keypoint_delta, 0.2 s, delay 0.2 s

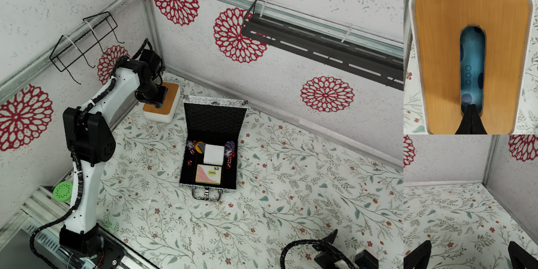R 399 648 9, 74 22 64, 67 -7 -74, 93. L -185 688 536, 8 96 25, 98 -2 -21, 0. Camera 764, -1 87 49, 100 1 0

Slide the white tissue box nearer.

L504522502497500501497500501
